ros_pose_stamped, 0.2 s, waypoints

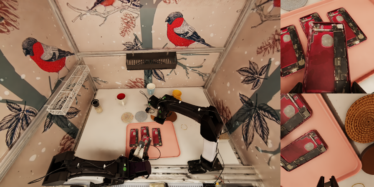R 284 -74 111, 3 1 -100, 80 -61 2, 10. L 103 83 80, 63 -35 -70, -50 -87 -1, 66. Camera -104 80 863, 67 -4 -74, -11 -99 -4
right_pose: {position: {x: 0.2839, y: -0.0736, z: 0.1105}, orientation: {x: 0.896, y: 0.444, z: 0.017, w: 0.001}}
right_gripper: {position: 0.0095}
left_pose: {position: {x: 0.1031, y: 0.0829, z: 0.0802}, orientation: {x: 0.890, y: -0.238, z: 0.377, w: 0.096}}
left_gripper: {position: 0.0659}

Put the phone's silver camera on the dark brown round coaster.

right_pose: {position: {x: 0.3271, y: -0.1177, z: 0.1008}, orientation: {x: 0.892, y: 0.451, z: 0.030, w: 0.001}}
right_gripper: {position: 0.0067}
left_pose: {position: {x: 0.1031, y: 0.0831, z: 0.0801}, orientation: {x: 0.890, y: -0.238, z: 0.377, w: 0.095}}
left_gripper: {position: 0.0254}
